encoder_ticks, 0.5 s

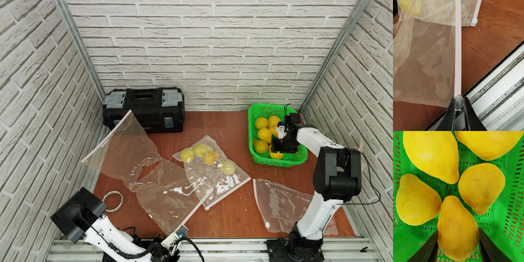R joints -5 108 78 -42 -1 -2, 416 -338 68, 29 -1 -96, -4 -100 0, 54. L joints -124 70 26 -59 -42 -81, 36 156 52, 65 -23 -72, -61 -72 -32, 12. Camera -127 67 883, 63 -1 -78, -1 -100 0
1996,3278,2932,1570,2040,2022,54,642,2848,2348,1373,1565,1121,12

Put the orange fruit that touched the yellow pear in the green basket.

1995,3276,2942,1553,2039,2021,68,650,2840,2355,1365,1563,1128,9
